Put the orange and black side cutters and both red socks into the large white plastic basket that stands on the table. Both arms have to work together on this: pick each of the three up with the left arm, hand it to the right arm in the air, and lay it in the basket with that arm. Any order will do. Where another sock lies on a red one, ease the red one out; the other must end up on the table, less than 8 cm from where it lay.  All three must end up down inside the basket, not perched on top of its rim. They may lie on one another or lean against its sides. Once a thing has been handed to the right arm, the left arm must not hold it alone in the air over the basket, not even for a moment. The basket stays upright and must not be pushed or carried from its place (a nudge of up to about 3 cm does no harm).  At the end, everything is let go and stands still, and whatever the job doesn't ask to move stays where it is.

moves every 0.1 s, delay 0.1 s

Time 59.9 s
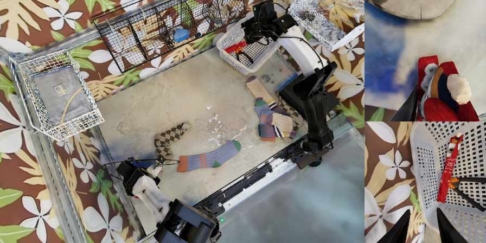C573 R572672419483573566546565439050 L456715240500600500581500442027

L501504499500500499491
L501504499500500499492
L502504498499500499492
L502504498499500499492
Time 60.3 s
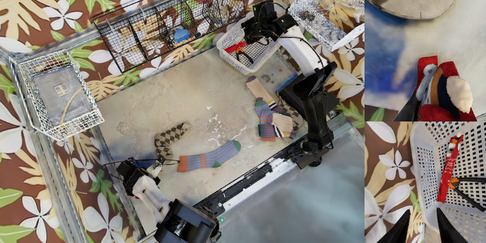C573 R572672419483573566546565439050 L456715240500600500581500442026

L502504498
L502504498
L502504498
L502504498
L502504498
L502504498
L502504498
L502504498
L502501498
L502499498
L502492499
L501485499
L503476501
L504467504
L503459508
L504455511
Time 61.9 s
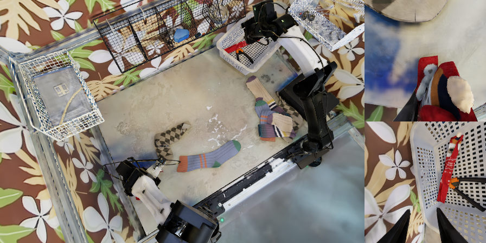C573 R572672419483573566546565439050 L457710240501600498581498441026

L505462510
L506469506
L505479503
L503484502
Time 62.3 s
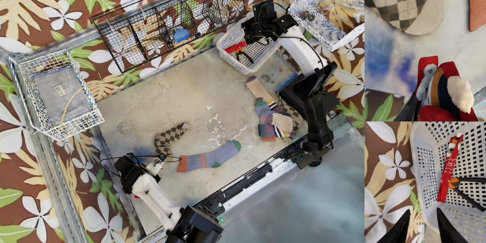C573 R572672419483573566546565439050 L459703242502600498580498441026

L500485503
L498485503502499502490
L497485504502499503490
L497486505503499503490
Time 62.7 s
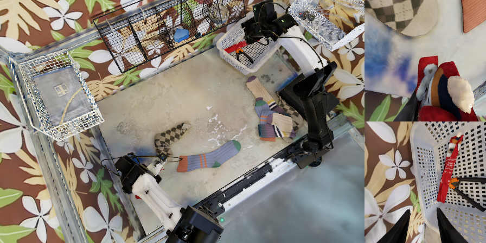C573 R572672419483573566546565439050 L460702241503600497581496441026

L497488504502499503490
L499493503
L500497501
hold
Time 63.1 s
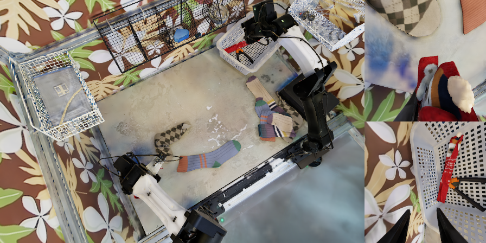C573 R572672419483573566546565439050 L459699242500600499581500442025

hold
hold
hold
R499496493501498503500 L505498507505502501490
R497491486501495505500 L511496513509504502490
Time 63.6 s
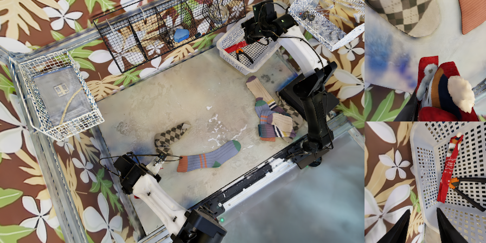C573 R572674418484574565546564439050 L459699242500600499581499442025

R493474470502489512500 L526490529519510505490
R486441464509484522500 L540487541528514506490
R481423455513480529500 L549484552535519507490
R476418450515477533500 L549482559539521507490
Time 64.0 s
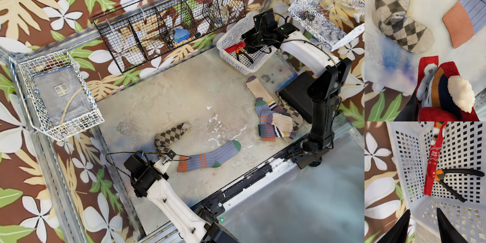C573 R573676404471577557548563439050 L470694251494598520572518433025

R474433445514474533507 L547481564541523506490
R473450440511472532507 L546480566541524504490
R473463436510470530513 L545478566541525503490
R473466433510469530510 L545474566542527503490
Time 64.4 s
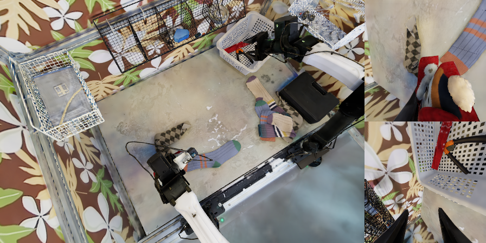C573 R569667385440562550540578452061 L487689267499584554553547429025

R473465430512468530516 L546471565542528502490
R474463428513467530512 L547468564542530502490
R474464425513466529517 L547464564543531503490
R475467422513465529511 L548464562542533503490
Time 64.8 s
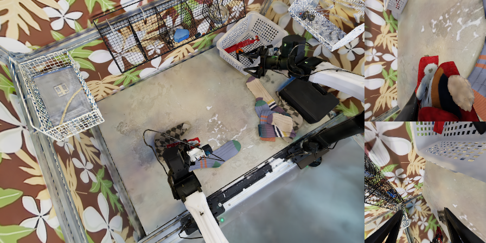C573 R564667363416544531533588465082 L502684284518561578533571437025

R477472421513465528513 L549463559542534503490
R480476420513465527508 L550461556542535503490
R482478420514464526505 L552458553543536504490
R485478420514464525500 L552453552545537505490
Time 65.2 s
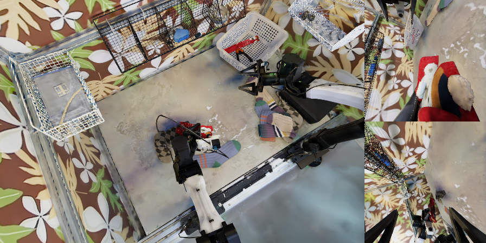C573 R557669340403525504523595478094 L517682301545536581517586452025

R487480424514466524500 L550448550546537506490
R489487427513467522500 L549449544545536506490
R494490441511473517500 L539459529537529505490
R498489454509479514500 L531469517529523504490
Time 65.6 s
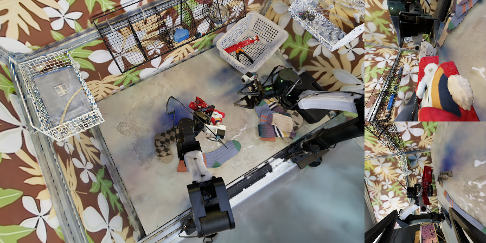C573 R552670319404508475511599491095 L531671318571510570504598482025

R501485472508487511500 L518481504520514503490
R503487483505492508500 L510489499513509503490
R504491489503495505500 L505496496508505502490
R504494491501496503500 L503499498506503502490
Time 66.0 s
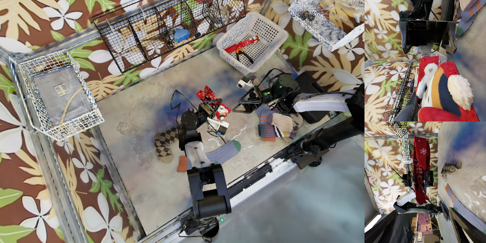C573 R552667314406503467503600498095 L535666320578503563502600494025

R503496492501496502500 L502499499506502501490
R503497493500497502500 L501500500506501501490
R502498494500497502500 L501501500504501501490
R502498496
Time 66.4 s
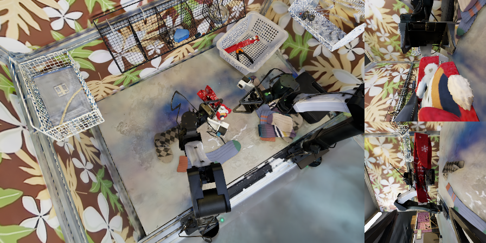C573 R553666313406501465502600498095 L536666320579501562501600497025

R500499497
R500499499
hold
L500502500
